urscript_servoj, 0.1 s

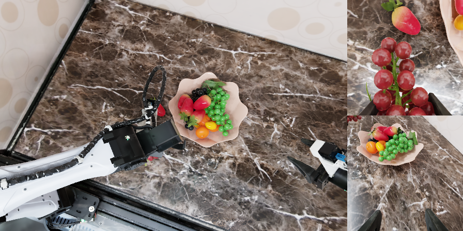R joints -20 94 62 -47 -57 -87, 340 -280 151, 39 75 -53, 92 -37 14, 58. L joints -44 91 58 -47 -17 -53, 252 121 87, 34 7 -94, 18 -98 -1, 55. Camera 156 14 748, 27 9 -96, 33 -94 0
servoj([-0.3499, 1.6373, 1.0835, -0.8213, -0.9980, -1.5118]) # right
rq_move(98) # right
servoj([-0.7664, 1.5801, 1.0178, -0.8116, -0.2905, -0.9308]) # left
rq_move(105) # left

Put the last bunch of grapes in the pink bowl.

rq_move(99) # right
servoj([-0.7779, 1.5543, 1.0401, -0.8520, -0.3050, -0.9532]) # left
rq_move(124) # left
